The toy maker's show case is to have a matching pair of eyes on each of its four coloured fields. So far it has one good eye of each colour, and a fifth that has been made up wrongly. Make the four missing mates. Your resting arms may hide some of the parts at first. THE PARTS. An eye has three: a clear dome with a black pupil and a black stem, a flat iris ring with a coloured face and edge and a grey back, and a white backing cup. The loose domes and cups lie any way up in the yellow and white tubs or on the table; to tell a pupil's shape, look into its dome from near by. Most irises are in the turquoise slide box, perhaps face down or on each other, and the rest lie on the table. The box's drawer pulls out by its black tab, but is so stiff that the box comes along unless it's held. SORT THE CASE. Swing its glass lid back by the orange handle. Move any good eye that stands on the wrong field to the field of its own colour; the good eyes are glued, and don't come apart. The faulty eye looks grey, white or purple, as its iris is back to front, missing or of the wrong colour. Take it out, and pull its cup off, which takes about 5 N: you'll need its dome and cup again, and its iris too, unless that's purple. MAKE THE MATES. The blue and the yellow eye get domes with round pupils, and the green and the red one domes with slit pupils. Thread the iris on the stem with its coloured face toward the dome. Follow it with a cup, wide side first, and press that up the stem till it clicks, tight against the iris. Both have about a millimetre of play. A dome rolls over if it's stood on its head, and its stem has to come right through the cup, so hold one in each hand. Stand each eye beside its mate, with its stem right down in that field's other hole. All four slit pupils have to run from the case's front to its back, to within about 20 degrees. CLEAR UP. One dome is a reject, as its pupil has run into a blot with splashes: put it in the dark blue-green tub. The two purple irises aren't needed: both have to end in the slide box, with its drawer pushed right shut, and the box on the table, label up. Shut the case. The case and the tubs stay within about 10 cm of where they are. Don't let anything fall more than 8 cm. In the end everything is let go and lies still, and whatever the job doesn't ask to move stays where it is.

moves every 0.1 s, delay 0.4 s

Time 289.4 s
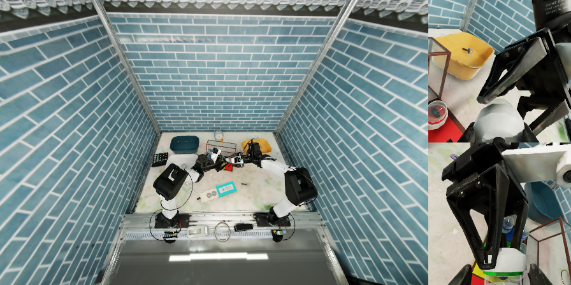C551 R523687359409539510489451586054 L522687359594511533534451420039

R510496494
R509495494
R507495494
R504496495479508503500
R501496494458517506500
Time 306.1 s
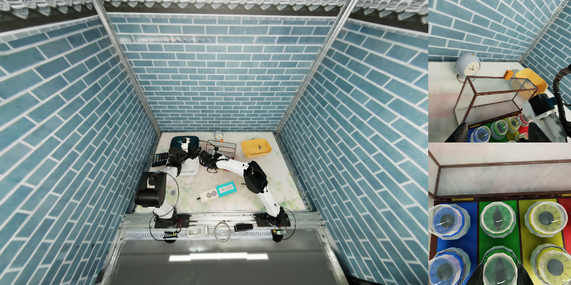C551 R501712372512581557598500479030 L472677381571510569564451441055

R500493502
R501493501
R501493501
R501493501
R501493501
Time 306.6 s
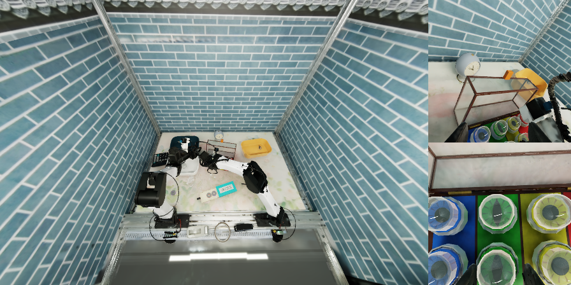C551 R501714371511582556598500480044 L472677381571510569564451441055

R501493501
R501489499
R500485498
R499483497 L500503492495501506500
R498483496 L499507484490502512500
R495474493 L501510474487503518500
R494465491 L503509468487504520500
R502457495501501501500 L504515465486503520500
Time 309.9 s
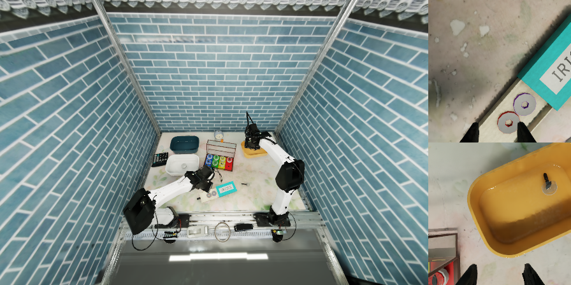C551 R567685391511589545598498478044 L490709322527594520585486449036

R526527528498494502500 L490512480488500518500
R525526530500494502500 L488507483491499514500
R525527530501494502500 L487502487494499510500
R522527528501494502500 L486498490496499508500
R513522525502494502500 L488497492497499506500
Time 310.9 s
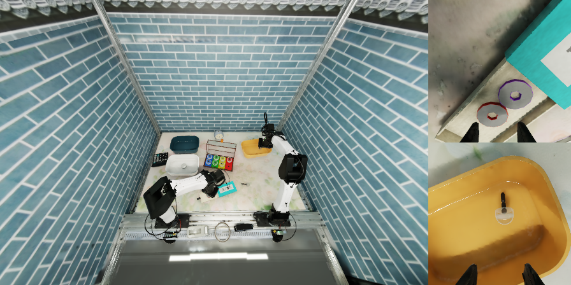C551 R596699401510592539598497480044 L493717314505600503586497450036

R501522514501497502500 L498500498
R500521514501497502500 L499499499
R500521513501497502500
R501523512
R501524511
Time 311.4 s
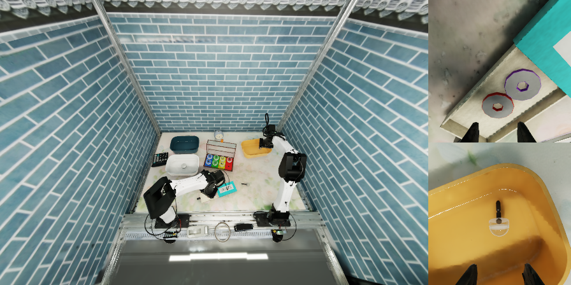C551 R599703404509591540598498482044 L490717312500600501587500450036

R499522510
R497520509
R495518508
R495518507
R495518507
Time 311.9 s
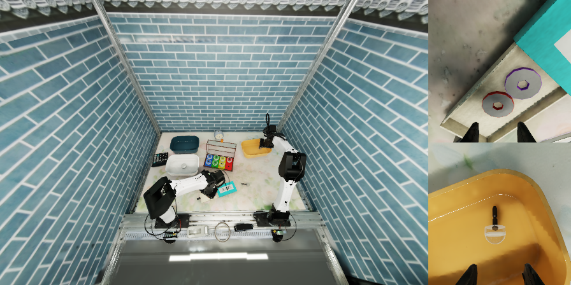C551 R600705406509590542598498483044 L490717312500600501587501450036

R496515506
R496509504
R498501503
R499497502
R500497501
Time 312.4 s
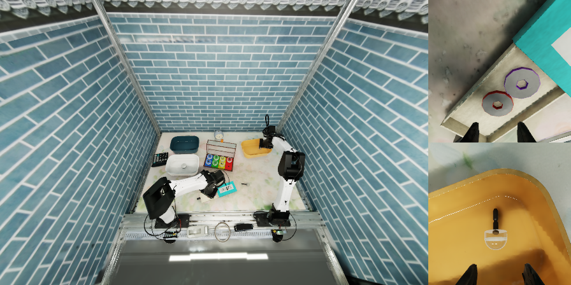C551 R600708407508591541599499484044 L490716312501600501587500450036

R499497500
R500497500
R500497500
R501498500
R500498500
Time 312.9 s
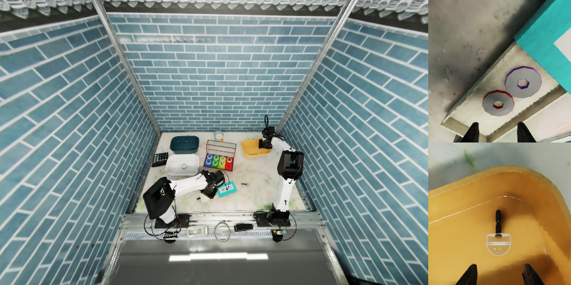C551 R600710408506591541599500485044 L490717312500600501587500450036

R500498500
R500498500
R501498500
R501498500
R500498500
R500498500
R500498500
R501498500
R501498500
R500498500
R500498500 L499503500500507501500
L499505499500514501500
L498508499500518501500
L498510500500519501500
L499511500500515500500
L500511501500510500500
L501511501500506500500
L502508501499503500500
L502507501
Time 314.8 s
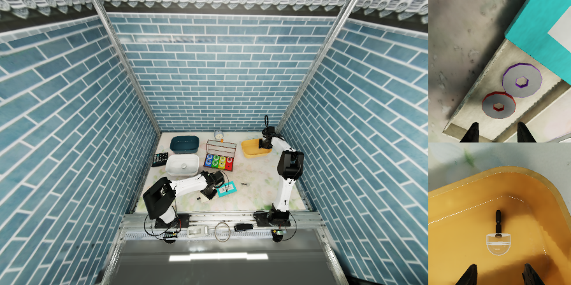C551 R600710408506591541599500485044 L489718311500600501579501438036

L501506500
L500506499
L500506499
L500506499
L500505499
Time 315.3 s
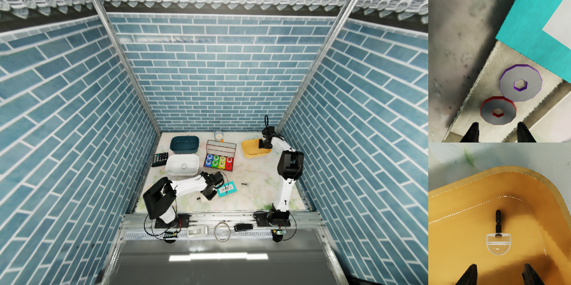C551 R600710408506591541599500485044 L490720311501600502575500434036

L501502500
L501500500
hold
hold
R499506502 L500500501500500500509
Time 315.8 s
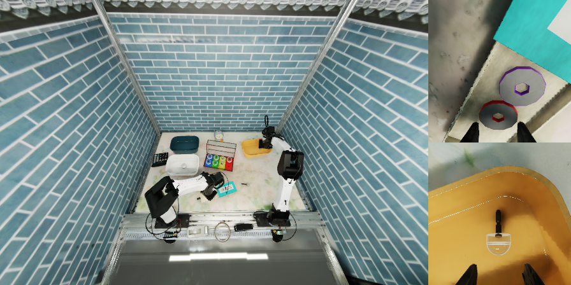C551 R600710408506591541599500485044 L489721311500600501574501433036

R499513504 L500500501500500500509
R500520507 L500500501501500500505
R500525508
R500527506
R500532505 L500501501
R500532503 L500503500
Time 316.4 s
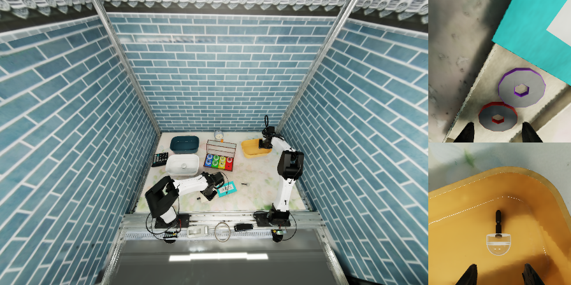C551 R600710408506591541599500485044 L489722311500600501574501433044

R500532502 L500504500
R500531502 L499505500
R500530501 L498505499
R500529499497500500500 L497507498
R500526498497500500500 L497509498
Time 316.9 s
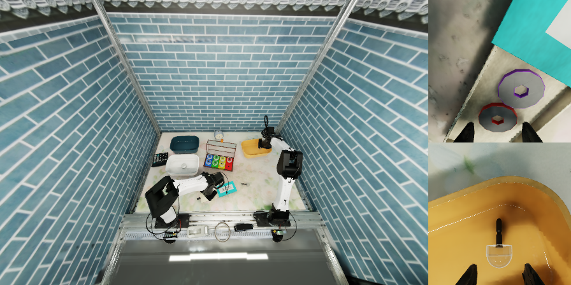C551 R600712411507590544599500485044 L490722311500600501574501433044

R500525497497500500500 L496509498
R500525496496500500500 L497506498
R500525496496500500500 L497504498
R499523495496500500500 L497504498
R499516496497500500500 L497504498
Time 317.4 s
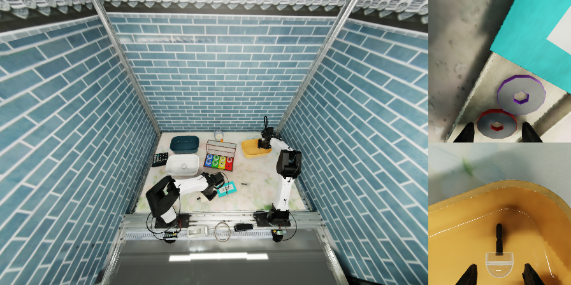C551 R600714412507589545599500485044 L490723312501600501574500433044

R500506499 L497504498
R500498502 L497504498
R500496502 L497504498
R500497502 L497504498
R500497501 L497504498
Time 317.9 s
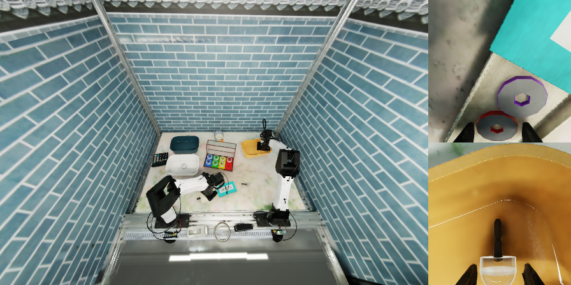C551 R600721411506591541599500485044 L490723312501600501574500433044

R500497501 L497504498
R500497501 L497504498
R500497501 L497504498
R500497501 L497504499
R500497501 L497504499
R500497501 L497504498
R500497501 L497504498
R500497501 L497504498
R500498501 L497504499
L497504498
L497504498
L497504499
R499500499500500500492 L497504498499500501492
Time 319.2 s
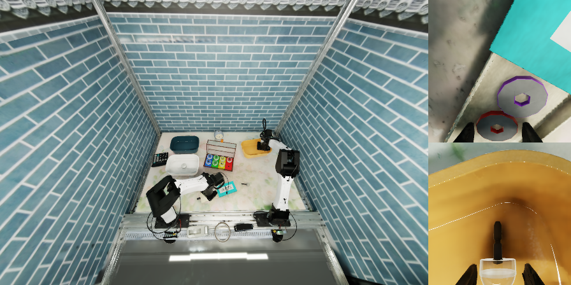C551 R600720411507591542599500485044 L490723312501600501574500433044

R500500499500500500492 L497504498499500501492
R500500499500500500484 L497504499500500501484
R500500499500500500484 L496504499500500502484
R500500499500500500484 L495504499500500502484
R500500499500500500484 L495504499500500502492
R500500499500500500492 L495504499500500502492
R500500499500500500492 L495504499500500502492
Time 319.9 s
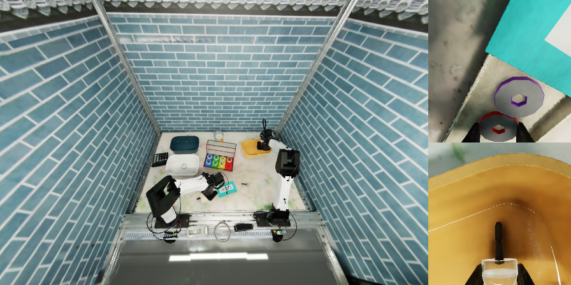C551 R600720411507591542599500485031 L491723312502600501574499433033

R500500499500500500492 L495504499
L495504499
L495504499
L495504499
L496504499
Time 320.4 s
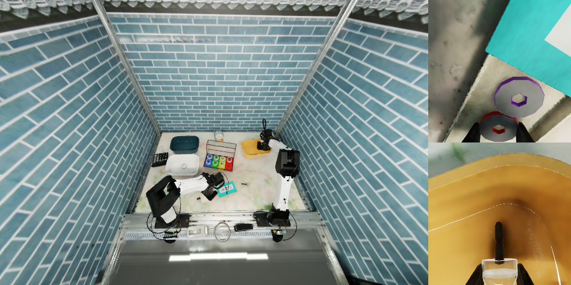C551 R600720411507591542599500485030 L491723312502600501574499433033

L496504499
L495504499
L495504499
R500488500 L496500499
R500475502 L496497500
R495471499503493501490 L496494500
R491469498508486501490 L497490501
R486470495512479501490 L498487501
R482471495514475502490 L498484502
R477471498517473502490 L500473503
R475471499519473502490 L500462503
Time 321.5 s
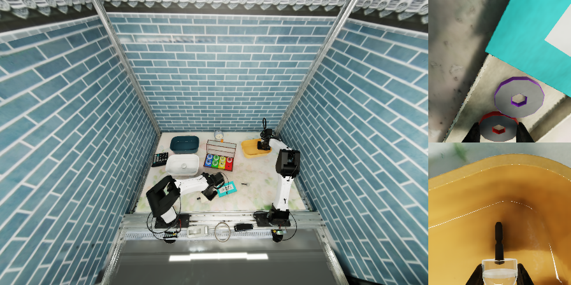C551 R600718410506591541599499487030 L490723311501600501574499433033

R473470496519473502490 L502460507502498492490
R470468496520472503490 L502462510502495484490
R467466495520472503490 L502468513501494479490
R464466492520472503490 L505472514500494477490
R462467489520472503490 L511473518500495475490
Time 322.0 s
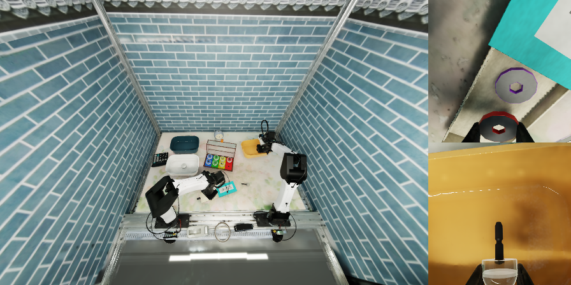C551 R592713402492587549599501514030 L491718312501600500574499433033

R458468487520471503490 L515472522501496473490
R456469486520471503490 L518470525502496472490
R456469485519471504490 L520468527502497472490
R467474492516478503490 L518474519502499478490
R467474491516478504490 L519472520503499478490
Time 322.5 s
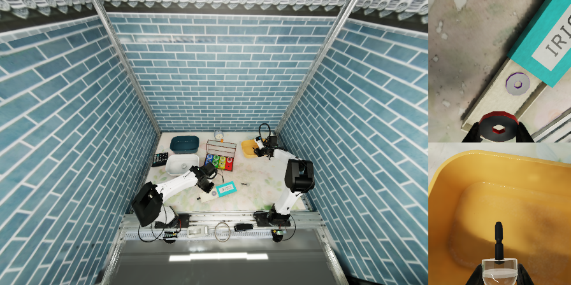C551 R582707393473578557590500543030 L490708319524597503580482442033

R464475488516478504490 L520468524504499476490
R469478489513481503490 L518471522504499479490
R465476487514479504490 L519469526505498477490
R464475486515478504490 L522467528505497475490
R470479487513481504490 L519470525504497479490
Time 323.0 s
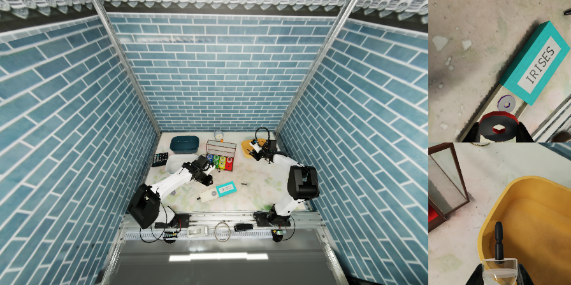C551 R570701386456569558576494565030 L493702328547588505577462449033

R466478484513479504490 L519471527504497477490
R464477483515478504490 L521471528503497476490
R469480486513481504490 L518474524503497479490
R466480484513479504490 L518474524503496478490
R465479484514478504490 L519473524503496475490
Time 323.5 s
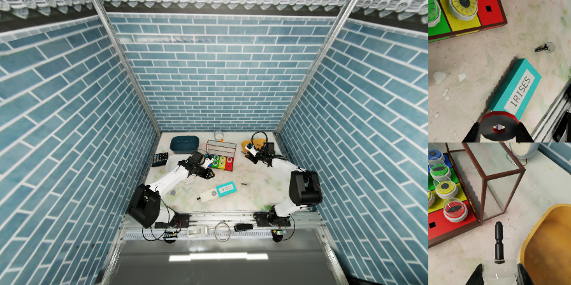C551 R559697379443562553560487579030 L497695337565575511570447453033

R459479479515475505490 L520472528503495472490
R457479476516473505490 L522471529503494470490
R458479478517472505490 L523470526505494469490
R462480480516473505490 L522468523506495469490
R472483486513479505490 L517468518507496475490
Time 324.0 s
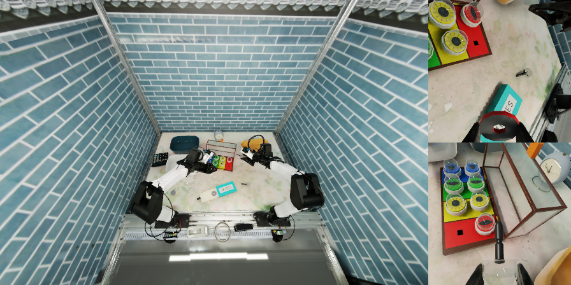C551 R548694372431556546541479589030 L501691346579559518560432457033

R476485489512481505490 L513468513507499482490
R478486492511482505490 L509469508508500488490
R477487493510482505490 L507475505507501492490
R480488496508485505490 L505481502505502494490
R482490498507486504490 L504484501504502495490
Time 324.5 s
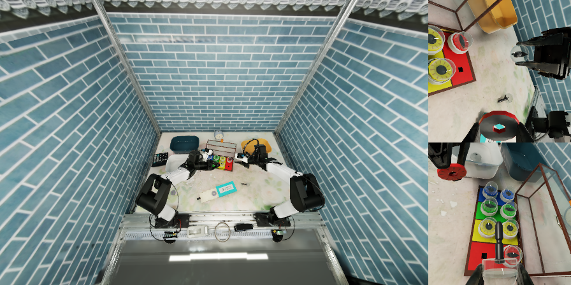C551 R535691363419549532516466593030 L507690353590536525544417464033

R484491498506487504490 L503487500504502496490
R485492498506487504490 L502491501503501498490
R485493497505487504490 L501494501
R486494496504487504490 L501496501
R486493496503488504490 L501497501
